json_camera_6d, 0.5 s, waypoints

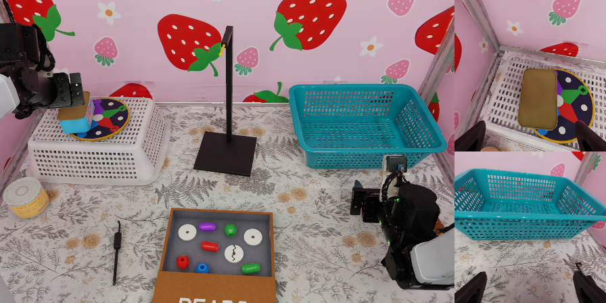R 335 75 782, 14 -47 87, 99 0 -16, 95. L -377 -123 789, -15 -6 99, 98 -14 14, 94. Camera 714, 0 -69 -73
{"right": {"position": [0.335, 0.075, 0.782], "rotation": [-0.076, -0.881, -0.467, 0.987, 0.000, -0.159], "gripper": 0.095}, "left": {"position": [-0.377, -0.123, 0.789], "rotation": [-0.130, -0.989, -0.076, 0.979, -0.140, 0.145], "gripper": 0.094}}

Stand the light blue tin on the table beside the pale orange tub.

{"right": {"position": [0.335, 0.075, 0.782], "rotation": [-0.075, -0.881, -0.467, 0.987, 0.000, -0.160], "gripper": 0.095}, "left": {"position": [-0.370, -0.121, 0.802], "rotation": [-0.085, -0.996, -0.019, 0.993, -0.087, 0.084], "gripper": 0.095}}
